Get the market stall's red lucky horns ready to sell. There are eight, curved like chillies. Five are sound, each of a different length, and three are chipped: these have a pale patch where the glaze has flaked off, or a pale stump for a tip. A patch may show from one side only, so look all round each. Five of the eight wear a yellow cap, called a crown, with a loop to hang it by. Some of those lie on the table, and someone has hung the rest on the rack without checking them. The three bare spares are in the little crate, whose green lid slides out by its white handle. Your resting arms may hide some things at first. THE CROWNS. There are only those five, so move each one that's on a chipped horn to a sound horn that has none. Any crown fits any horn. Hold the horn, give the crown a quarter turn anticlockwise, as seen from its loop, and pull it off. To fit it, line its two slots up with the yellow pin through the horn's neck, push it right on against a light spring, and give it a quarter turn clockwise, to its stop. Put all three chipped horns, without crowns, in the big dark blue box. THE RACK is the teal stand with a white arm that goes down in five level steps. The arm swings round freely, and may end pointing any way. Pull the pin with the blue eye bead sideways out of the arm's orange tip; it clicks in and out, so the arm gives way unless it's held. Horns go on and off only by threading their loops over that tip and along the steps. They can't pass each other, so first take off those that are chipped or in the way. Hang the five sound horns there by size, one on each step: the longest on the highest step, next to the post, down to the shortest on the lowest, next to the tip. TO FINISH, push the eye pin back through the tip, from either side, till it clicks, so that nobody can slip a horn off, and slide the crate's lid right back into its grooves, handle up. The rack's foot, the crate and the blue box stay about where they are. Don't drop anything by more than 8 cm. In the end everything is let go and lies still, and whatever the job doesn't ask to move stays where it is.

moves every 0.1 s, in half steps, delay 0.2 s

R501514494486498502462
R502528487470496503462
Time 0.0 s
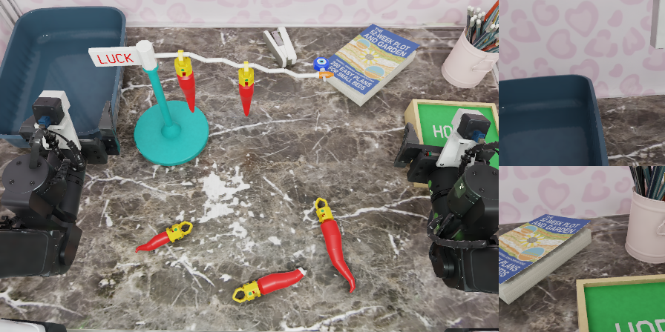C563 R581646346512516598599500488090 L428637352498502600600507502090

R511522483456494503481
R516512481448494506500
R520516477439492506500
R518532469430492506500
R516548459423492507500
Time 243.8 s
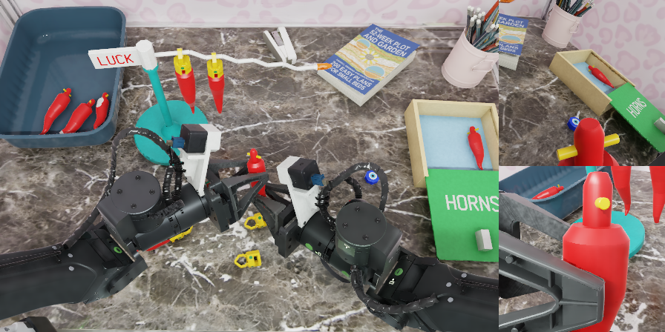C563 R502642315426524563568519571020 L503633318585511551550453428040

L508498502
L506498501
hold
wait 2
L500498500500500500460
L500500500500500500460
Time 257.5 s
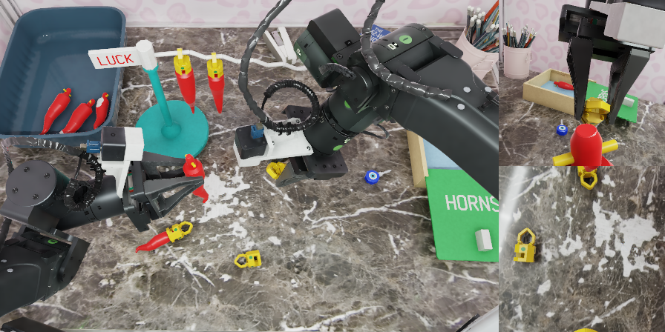C563 R508629315449585487471497596026 L483622311597495524523484404026

R494368472494496553490 L549474491532524494490
R492382471496496545490 L544482493524522496490
R495378473497496547490 L540488495521520497490
R497380470497494547490 L535488493520518496490
R497380470498494546490 L538492494519518498490
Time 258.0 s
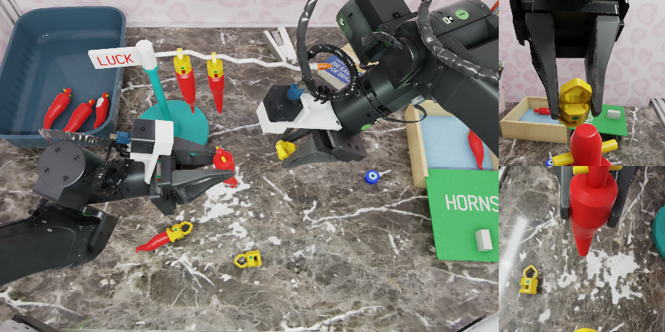C563 R509616316431571485474495597026 L492617312599489508508501400026

R500386473499496542490 L530500497511514501490
R497396470499496538490 L520502496506510501490
R497404470499496533490 L513506497502506501490
R499412470501496530490 L511510496499506502490
R499416470503496526490 L511512496496504503490
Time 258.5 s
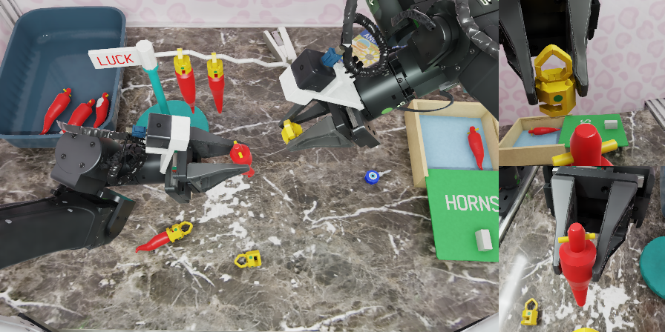C563 R510606317419557483476495597026 L498614313599486498500512401026

R499422470504496524490 L510510498496504503490
R497428470505496522490 L508512497496504503490
R500430473505496521490 L505514498494502504490
R503430477506498519490 L505514498494502504490
R504430478507498517490 L504514497494502504490
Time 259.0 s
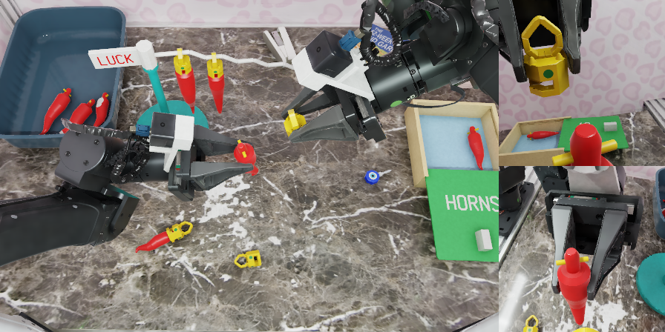C563 R510601317415550483477495597026 L499614313599486497499514401026

R501436476508498515490 L504514497494502504490
R500442473506496514490 L504514497494502504490
R499448470505496512490 L503514499494502504490
R499448470505496512490 L502512501495500502490
R498448472505496512490 L500508500
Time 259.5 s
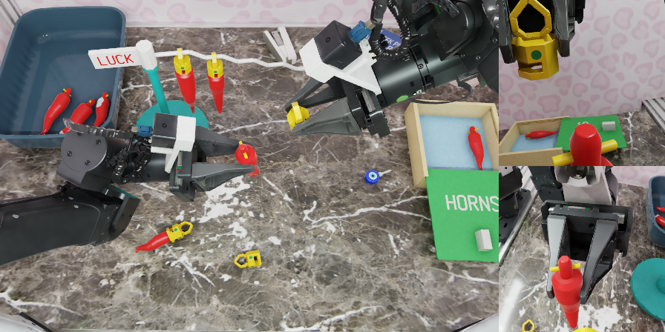C563 R511599318413547484478493597026 L499614312599486496498513401026

R498448472505496512490 L500504500
R497454474505496512490
R499468479505498509490
R499484488
hold
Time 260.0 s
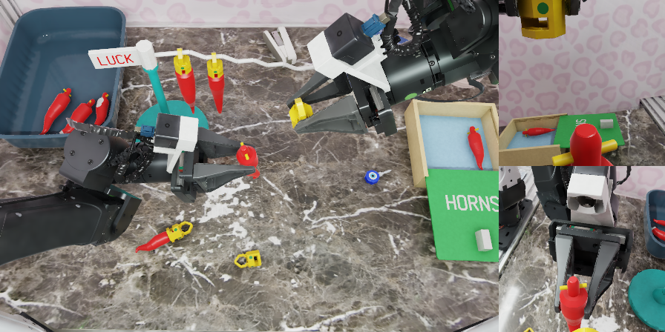C563 R511593315412544484478489597026 L500615313599487496497512401026

R498508504
R499510506
R499510506
R497510505
R497508505
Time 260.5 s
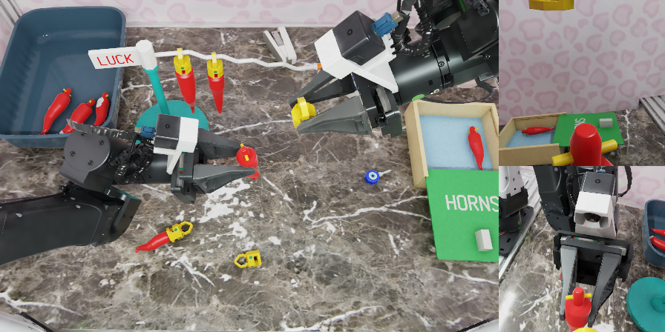C563 R511591314411542485477488597026 L499616312599487496497511401026

R499508506
R498508504
R498508504
R499508502
R499506502
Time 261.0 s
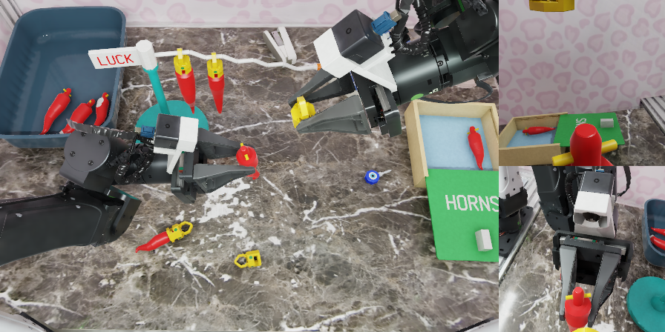C563 R511591314411542485478488597026 L499616313599487496498511401026

hold
hold
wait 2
R491502496499494497490
R480506490496486498490
R456508489496474498490
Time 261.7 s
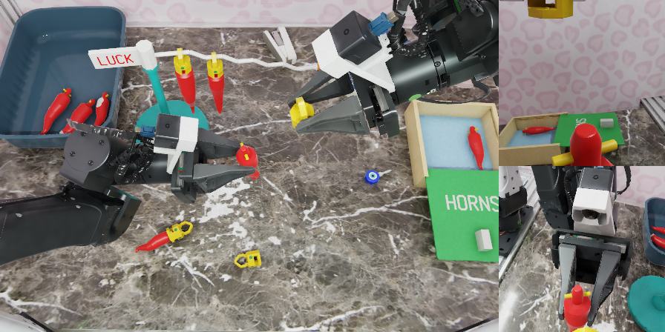C563 R511592315411542484478489597026 L499616313599487496498511401026

R440506490498468499490
R454498489502474501490
R461500485499480502490
R469496482497486501490
R465494485499486502490
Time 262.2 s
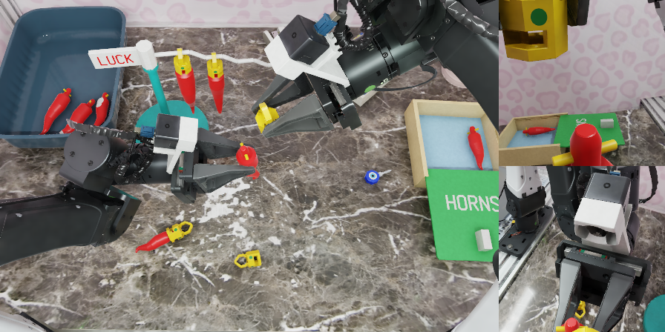C563 R501596315415544470463493593026 L499616313599487496498511401026

R469502487499490502490
R478508491
R486508493503498504490
R488506496
R496500494
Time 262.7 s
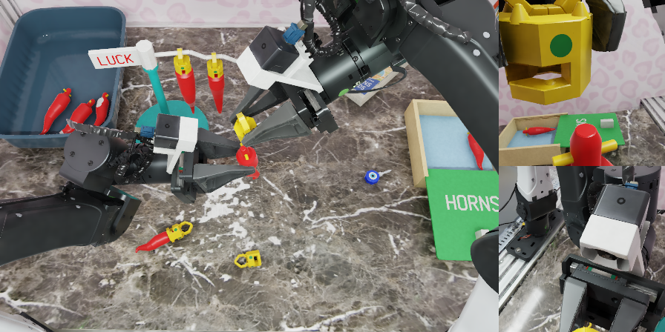C563 R495598313418544464457495590026 L499616313599487496498511401026

R502494492504500504490
R506494487503500504490
R509498487
R510498489500500500490
R509496491 L499496502
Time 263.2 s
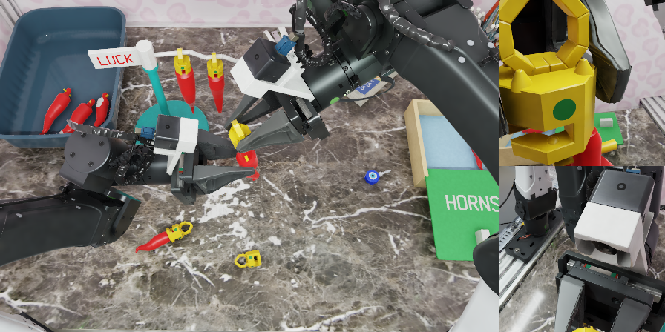C563 R494602313417542463457495590026 L499616312599487496498511401026

R508496493 L499496502
R508496493 L499496502
R508496493 L499496502
R508496493 L499496502
R508496493 L499496502
R508496493 L499496502
R507496495
R505496498
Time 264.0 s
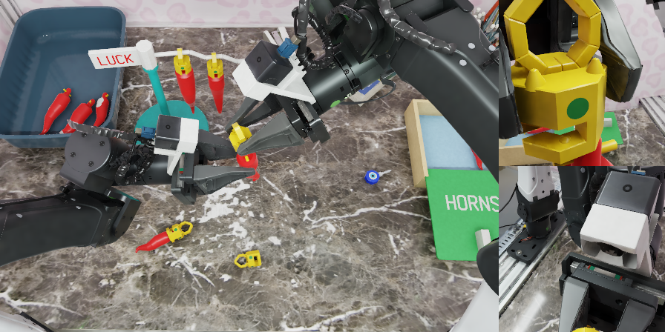C563 R494602312417542462457496590026 L500616312599487496498511401026

R503496499
R502498501
hold
hold
hold
hold
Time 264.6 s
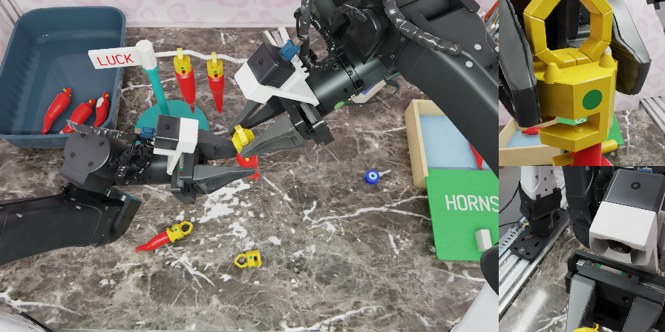C563 R495601311418543462457496590026 L500616312599487496498511401026

hold
R498500495
R498502490
R498502490
R496502496
R494502499
R493502501
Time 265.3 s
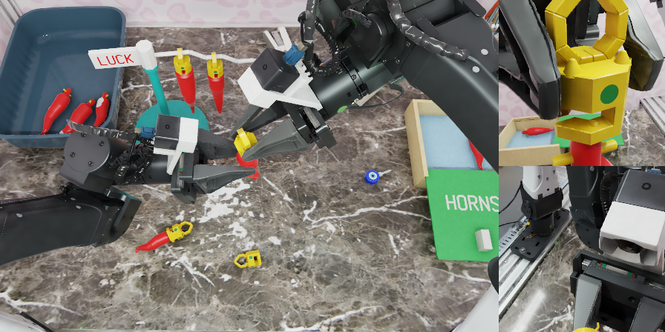C563 R496601310418543463457494590026 L500616312599487496498512401026

R493502501
R494502499
R496502500
R496502500
hold
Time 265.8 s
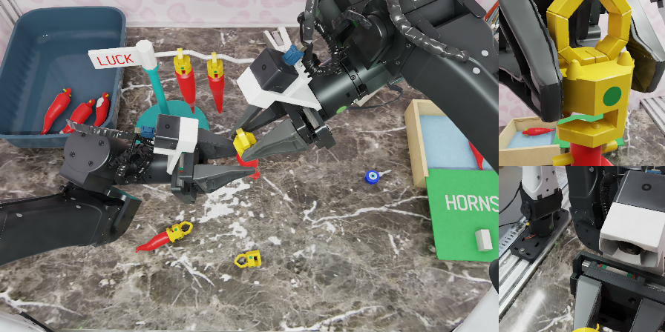C563 R495601310417543463457495590026 L500616312599487496498512401026

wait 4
R500504504503500499490
R499506506
R499510506
R499514506
R500520509
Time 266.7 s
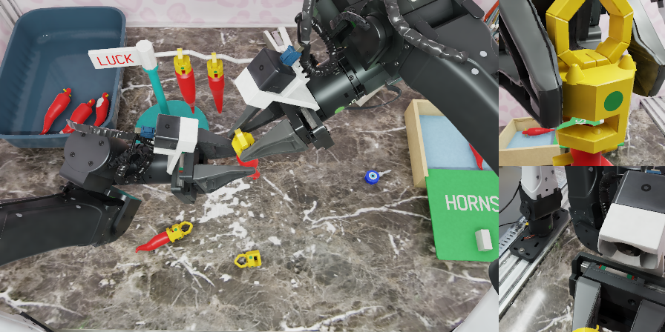C563 R495601310418543463457495590026 L500616312599487496498512401026

R502524510503500499490 L501500498
R503526513503504499490 L499496497503500499490
R503530517504508497490 L498492499
R504518515504508500490 L498492499
R502514514504512497490 L499486497508500497490
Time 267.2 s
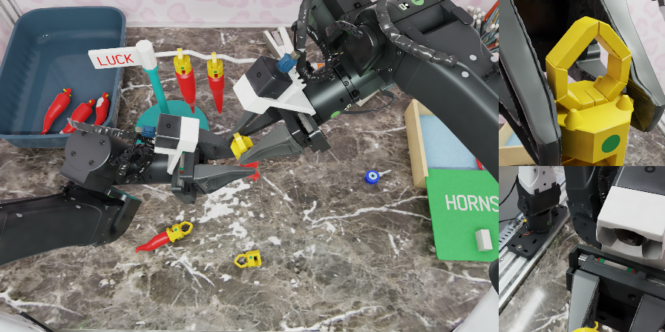C563 R494605311417543464457494590026 L500616313599488496497510401026

R501514516502516496490 L499486497509500495490
R501512516502520496490 L499484497509500495490
R502504514505522498490 L498484499509500495490
R503504513505522498490 L498484499509498495490
R503504513505520498490 L498482499509500495490
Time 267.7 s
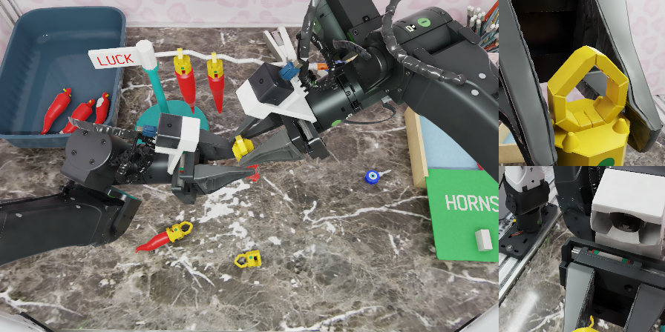C563 R495607312415542469464494593026 L500617312599488496497509400026

R505506507502516496490 L498482499509498495490
R505508503500512496490 L498484499509498495490
R506512501499508493490 L498486499509500495490
R509512500497500492490 L498486499506498496490
R510514498495494491490 L500490500
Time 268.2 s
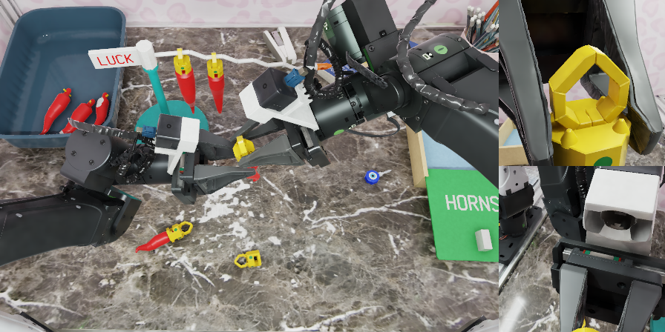C563 R495606311412541477471491595026 L500616312599487495497511401026

R508512502497496492490 L500494500
R504510506496498494490 L499498502500498500490
R504512506496500494490
R505514507496502494490
R505514509496502494490
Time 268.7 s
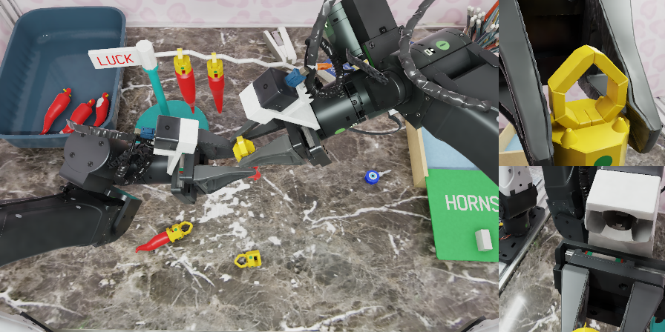C563 R495605311412541476469490595026 L500615312599486495497513401026

R505516509496502494490 L500504504
R505516509496502494490 L500504504
R505514509496502494490 L500504504
R504514506496502494490 L499502502
R504514506 L499502502
R502512505
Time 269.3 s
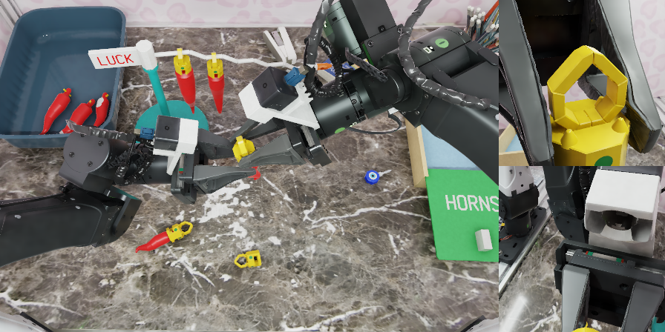C563 R495605311413542475469491595026 L500615312599487495497513401026

R503510504
R503510504
R503508504
R502506501
R502506501
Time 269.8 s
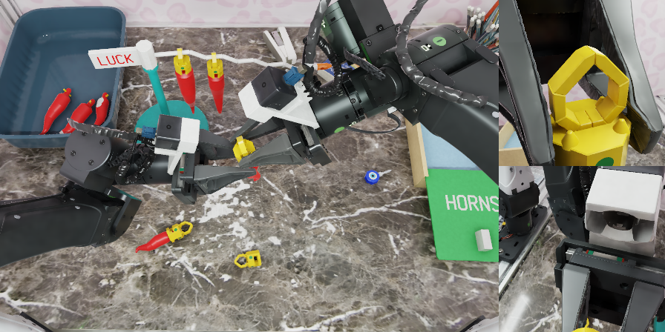C563 R495606311413542474468492595026 L500616312599487495497511401026

R502506501
R502506501
R502506501
R502506501
R502506501
R502506501
R502506501
R502504501
R502504501
R502504501
R501506507501506498490 L500492504504496497490
R498508513502510496490 L500488509504490496490
R497506516503520499490 L498486513503482495490
R497502516504528500490 L498484513501474494490
R500500513504532500490 L499482511501472494490
R500498513505534498490 L498480513502468492490
R499502515504536497490 L497480514502468492490
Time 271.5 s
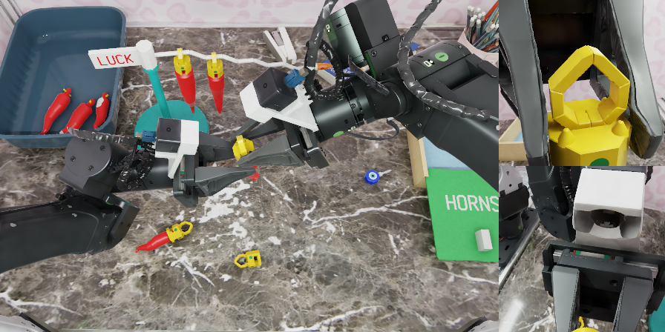C563 R495607312411540480475491596026 L500616313599487504505509401026

R502506514501538498490 L497484516500466491490
R503504513501538498490 L495482515500466491490
R504502511500538500490 L495478515503464490490
R504502511500538500490 L492476516503464490490
R506504510499538502490 L492476516503464490490
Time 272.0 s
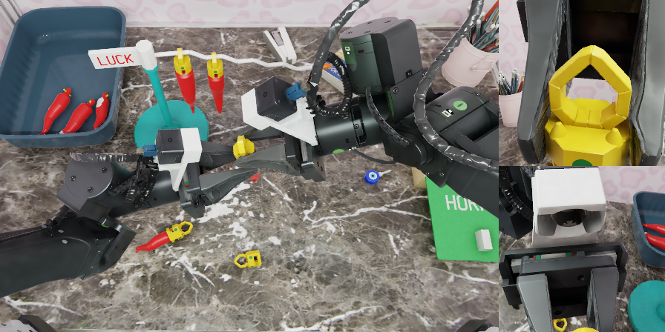C563 R494607312408540499493487599026 L500616313596486522523506403026

R507504508499538502490 L490476515503464490490
R508506506497538501490 L488474514504462488490
R509504504497538501490 L488474514504462488490
R509504504497538501490 L487474513504462488490
R512504504499536502490 L487474513504464488490
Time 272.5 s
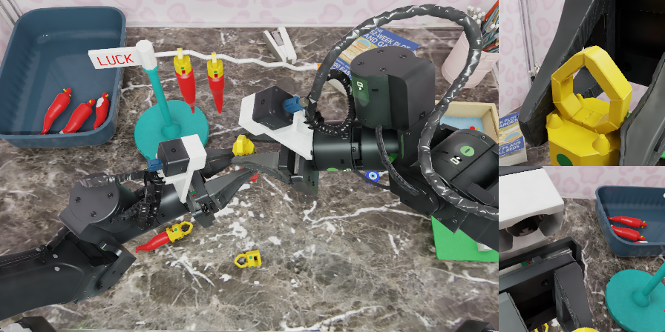C563 R494607313409538519514484598026 L500617314590485542543502410026

R513504502498536504490 L488474512504464488490
R513506502498534504490 L488474512502466487490
R513504500498534504490 L486476511502466487490
R512504499499532502490 L484476510502466487490
R512504499499532502490 L484476510503466490490
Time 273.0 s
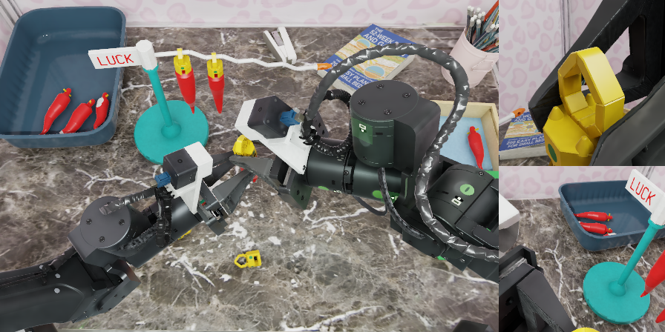C563 R494607314415535538534482592026 L500617314579485559559499420026

R510504494498528504490 L488476507503470490490
R509502491500524504490 L492476503503474490490
R507500490498516504490 L495480502503482490490
R503498495497510505490 L495482506504486493490
R500494500496508507490 L495486511503488495490
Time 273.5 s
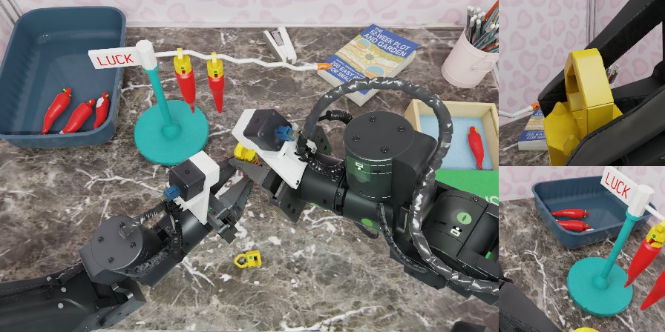C563 R495607313421534551546479586026 L501617313571486569569497428026

R498486499497506510490 L494492513502490496490
R498480499499506511490 L496498512501490498490
R498480499499506511490 L496498512501492498490
R498480499499506511490 L496498513501492498490
R498480499499504511490 L496498512501492498490
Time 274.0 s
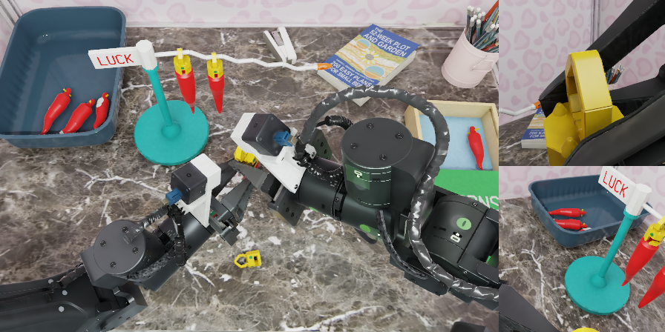C563 R495607312421533552547478585026 L501617312570486570570497429026

R498480499498504513490 L496498512501492498490
R498480499498504513490 L496498512501492498490
R498480499498504513490 L496498513501492498490
R498480499499504511490 L496498512501492498490
R498480499500502509490 L497496510501492498490
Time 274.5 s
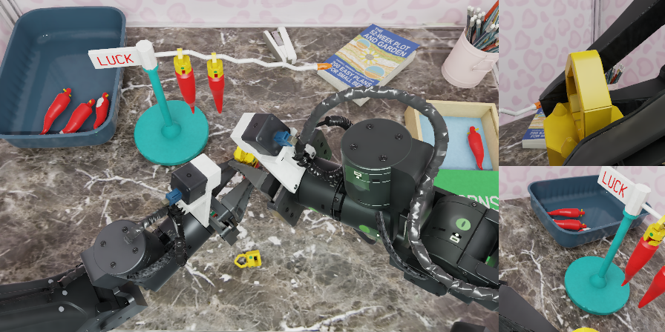C563 R495608312422533552548479585026 L501617312570486570571497429026

R499480497501502507490 L496496509499494497490
R499482497501500507490 L496498509
R499482497502500505490 L498498508
R499482497502498505490 L498498508
R499484497504498504490 L496498507
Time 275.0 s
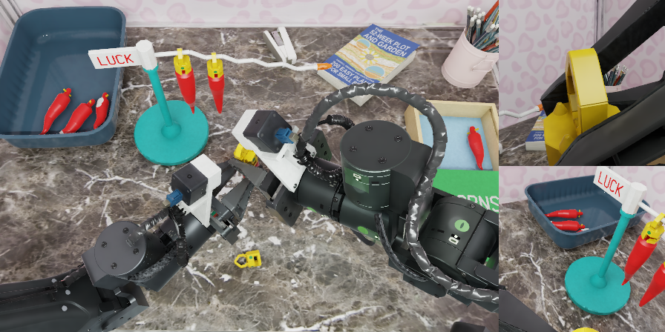C563 R495607313422533554551482584026 L501617313569485571572498430026

R497486496503496504490 L497500505
R497488496 L497502505
R497488496 L497504505
R497490496 L497504505
R496490494 L496504504
R497492496 L496506504
R496492496 L496506504
R496492496 L496506504
R497494496 L496506504
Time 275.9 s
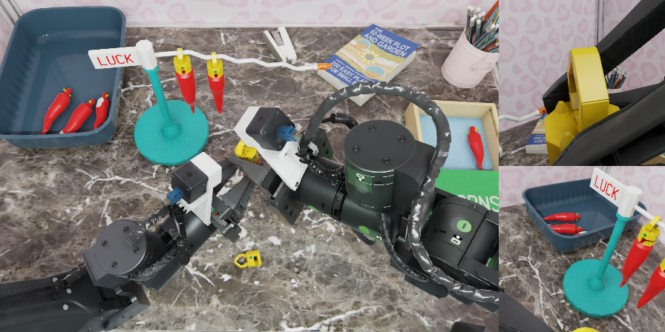C563 R495606313422531555551482584026 L501616313568484571572498430026

R497494496 L496508503
R497494496 L496506503
R497494496 L496506503
R499494497 L496508503
R499496497 L496508503
R499496497 L496508503
R499496497 L496508503
R499498497 L496510503
R499498497 L496510503
L496510503
L496510503
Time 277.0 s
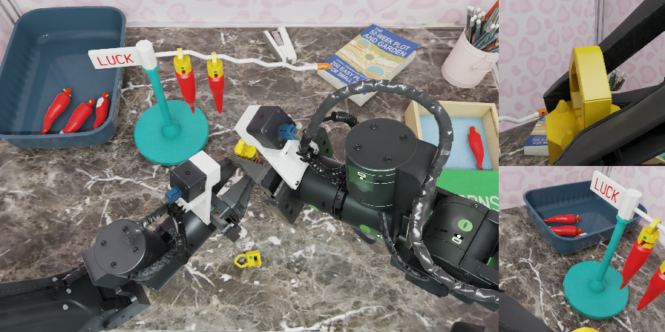C563 R495606313422531554551482584026 L501615313568483571572496430026

L496510503
L496510503
L496510503
L496510503
R501504498501500498490 L496504503501498503490
R501510498500500496490 L496498503502498501490
R501510498500500496523 L496498503
R501510498500500496523 L496498503
R502510496500500496520
R498504499 L535502466505522507490
L553506452506534510490
L552506454506536510490
R515500492501500498500 L545506462506532510490
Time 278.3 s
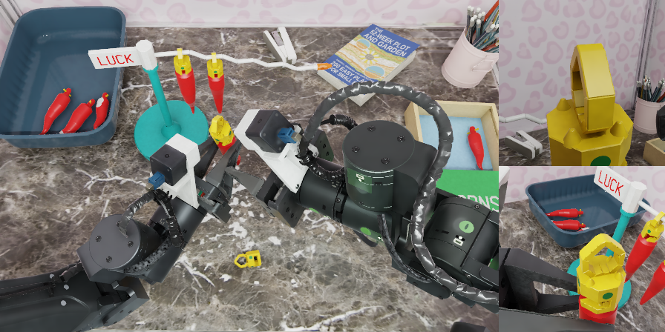C563 R495607312422533553550482584048 L493614320553483583583491445026

R530500479499500497500 L543506463506532510490
R541496471 L541506467506530510490
R545502471 L530508475505524507490
R547526490489508490488 L523508480504520506490
R552552508482514482488 L519508485502514505490
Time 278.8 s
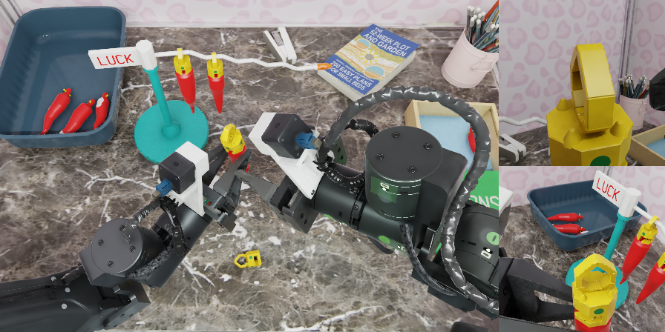C563 R499603309422530554551482584048 L497614317560482578579494438026

R563572522476522477493 L512510490500510504490
R575578528471528477500 L504510496498506504490
R573568525472526480500 L501510498
R576564526474528480500 L507510512500494500490
R580562528472530480500 L514508522502488496490
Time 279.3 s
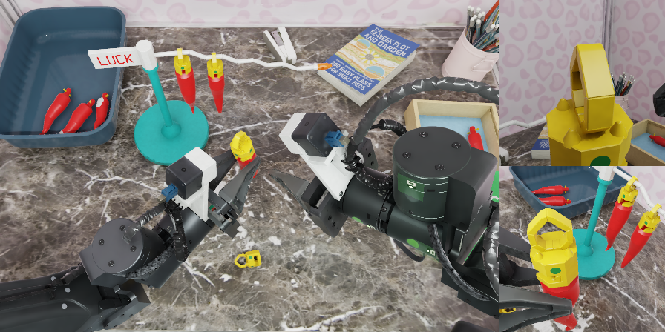C563 R510608310429541558557484581036 L500614314566482573573496432026

R571552524477528484500 L514504529502484496490
R569546523478526485500 L530496539505480494490
R566538524480526486500 L541488547509478491490
R571538528480528486500 L551500554508476493490
R571536528480528486500 L551512554506476496490
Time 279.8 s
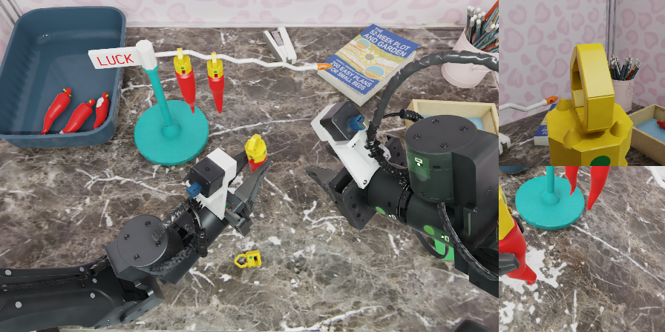C563 R523617316445556562568488572036 L505621318564487575576499435026

R568536529480528486500 L549510553506476496490
R569536527480528486500 L549510553505476498490
R550528520484520488500 L532502538504482496490
R550528520484520488500 L532508538504482497490
R556528523484522488500 L539514544503480499490
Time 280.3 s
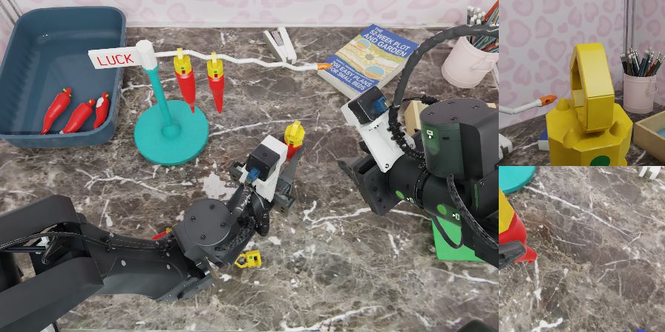C563 R536624321461566564579489560036 L518628328557488581582503443026

R569532527483526485500 L555524552502478501490
R555526520487520487500 L540520537502482501490
R553526519487520487500 L534528539498482504490
R556528521485520486500 L535534546496480504490
R567532527483526485500 L549542558495476506490
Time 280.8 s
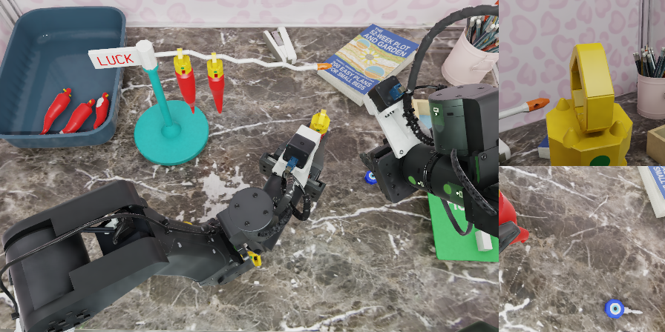C563 R546629326474574562586489550036 L527632335550487586586504450026

R555526520487520487500 L534538544495482506490
R554526518487520487500 L528544547492480507490
R559528520485522486500 L526546555490476506490
R572532526481526484500 L536548571491472505490
R556526519485520486500 L520544554490478506490
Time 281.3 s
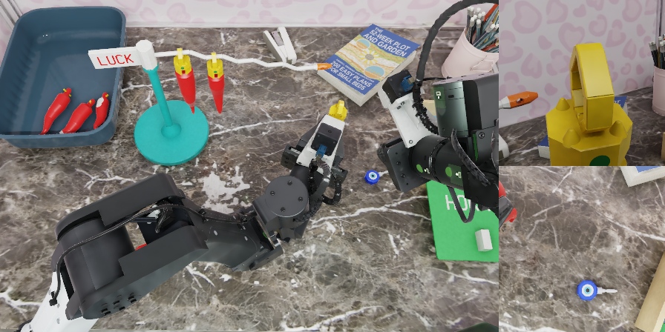C563 R555634330487581558591487540036 L536637344542490590591505458026

R557528515485520486500 L511548559487476505490
R564528516483522485500 L506546570486472502490
R573534523481526484500 L511542586486468497490
R582540525478530482500 L508552591485466499490
R583542521476530481500 L506558592481466502490
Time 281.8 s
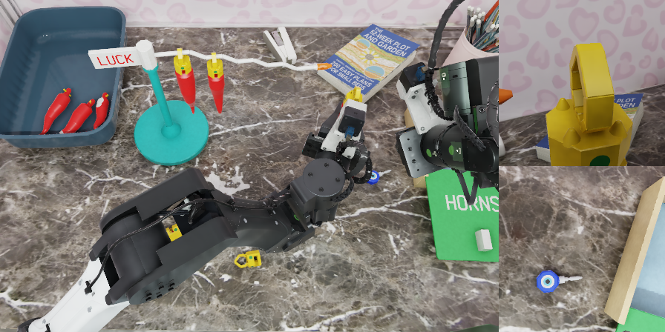C563 R566639335500586551594483528036 L544641354532494594595505468026

R576538518478528482500 L504556582483470503490
R581538517478530482500 L490548571485474499490
R584542515476532481500 L479538561488476496490
R578538514477532484500 L473530549491480496490
R580540510475532483500 L465524534496484496490
